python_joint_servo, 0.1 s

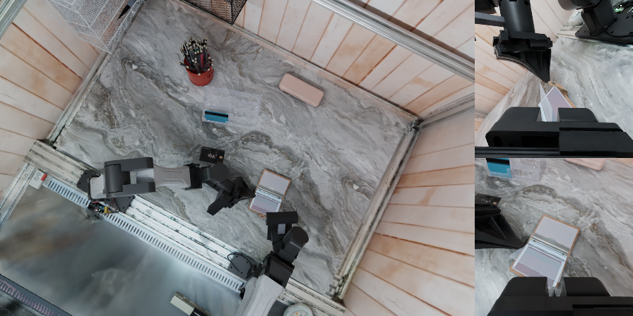R joints -5 42 18 -27 -24 -27, 194 -271 39, 61 36 -71, 51 -86 0, 0. L joints -55 123 56 43 38 59, 233 -162 24, -10 -94 -32, -69 30 -66, 1. Camera 188 -124 1182, 12 6 -99, 47 -88 0
right.servo_j([-0.095, 0.728, 0.312, -0.475, -0.423, -0.475])
right.gripper.move(0.000)
left.servo_j([-0.960, 2.148, 0.976, 0.752, 0.672, 1.037])
left.gripper.move(0.001)

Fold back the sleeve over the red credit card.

right.servo_j([-0.094, 0.755, 0.279, -0.405, -0.423, -0.468])
left.gripper.move(0.000)
